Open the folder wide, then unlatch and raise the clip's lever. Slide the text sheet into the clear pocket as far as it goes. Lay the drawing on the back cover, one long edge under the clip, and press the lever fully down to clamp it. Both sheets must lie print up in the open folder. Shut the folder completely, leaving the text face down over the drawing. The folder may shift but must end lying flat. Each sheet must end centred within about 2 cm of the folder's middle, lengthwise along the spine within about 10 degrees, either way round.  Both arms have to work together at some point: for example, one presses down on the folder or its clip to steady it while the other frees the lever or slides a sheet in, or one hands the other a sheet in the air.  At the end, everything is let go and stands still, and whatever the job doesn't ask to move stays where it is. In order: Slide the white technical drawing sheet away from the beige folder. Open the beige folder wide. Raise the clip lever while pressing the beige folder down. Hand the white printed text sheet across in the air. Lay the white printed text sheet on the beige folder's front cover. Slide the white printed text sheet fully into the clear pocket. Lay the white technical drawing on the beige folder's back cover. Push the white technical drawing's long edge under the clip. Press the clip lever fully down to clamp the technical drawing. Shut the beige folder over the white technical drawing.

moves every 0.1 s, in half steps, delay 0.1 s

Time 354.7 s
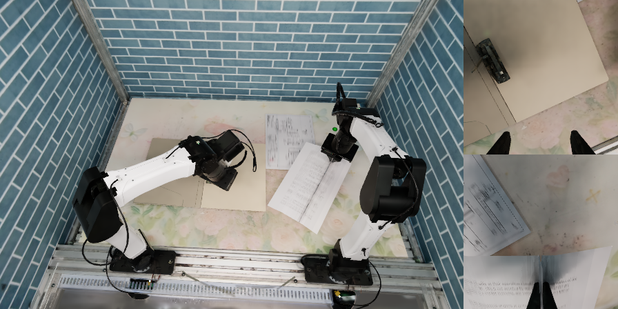C556 R583695381506599513583502445002 L489687358517594530586500449056

R424472527510504495498
R424474531510504495498 L516500501
R424480531508504495498 L530500500
R424486529506502496498 L544498501
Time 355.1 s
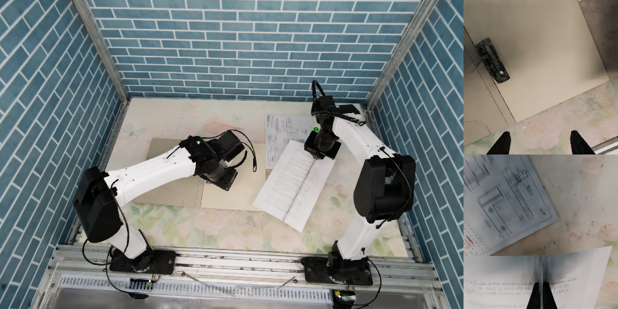C556 R569693383506599515585503448002 L489688358516594530587501450056

R422486530506502496498 L554488502
R420484530506502496498 L556480502506500498500
R420484530506504496498 L552482502506500498500
R420484528506504496498 L550484503
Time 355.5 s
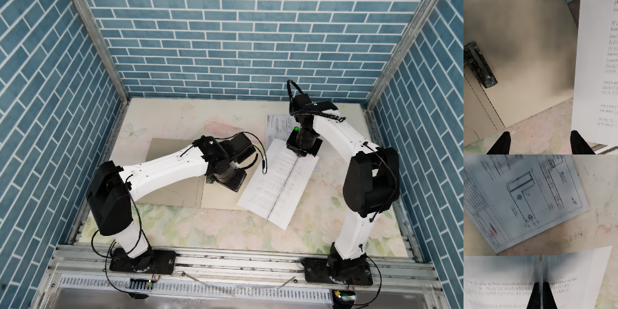C556 R555694386505599515587503451002 L496689357517595528586500449056

R422484528506504496498 L548486505
R428486525506502496498 L544486505506498500500
R449486520506504496498 L532486506506498500500
R459486517506504496498 L526486504
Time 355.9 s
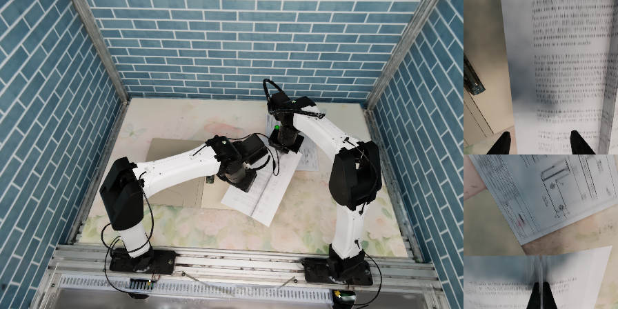C556 R541693389505599516588503453002 L504689357517594528586500449056

R467486516506504496498 L524486504
R465486520506502496498 L526484504
R467488518506502496498 L524486504
R473488516506502496498 L518486505
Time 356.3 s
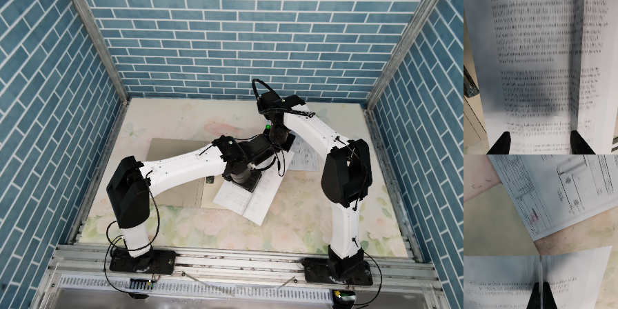C556 R534693390505599516588503453002 L507689357517594528586500449056

R479488514506504496498 L516486505
R481486513506504496498 L514486503
R483486515506502496498 L516486503
R483488515506502496498 L516486503
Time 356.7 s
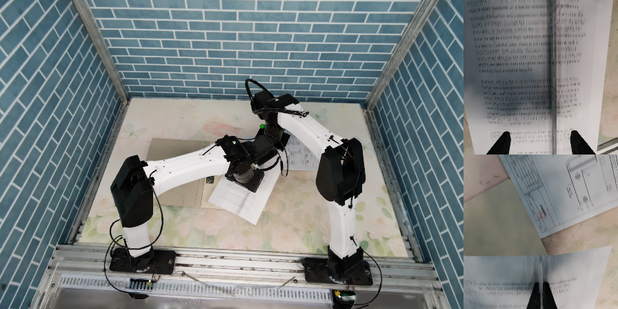C556 R530693391505599516588503453002 L509689357517595528586500449056

R485490515506502496498 L516486505
R489490513506502496498 L512486505
R493488513506502498498 L508486505
R497488512508502497498 L506486504
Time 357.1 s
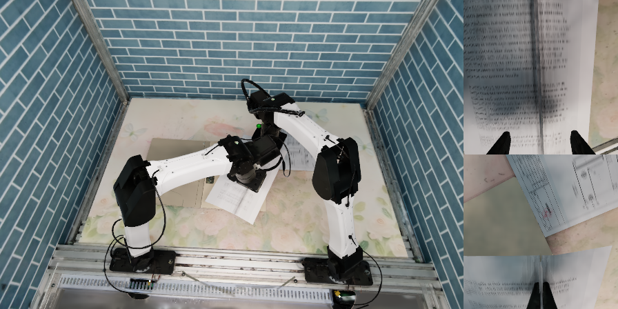C556 R529693391506599515589502454002 L510689357517595528586500450056

R499488512508502497498 L506486504
R499488512508502497498 L506488504
R499488512508502497498 L502494504
R499488510506502498498
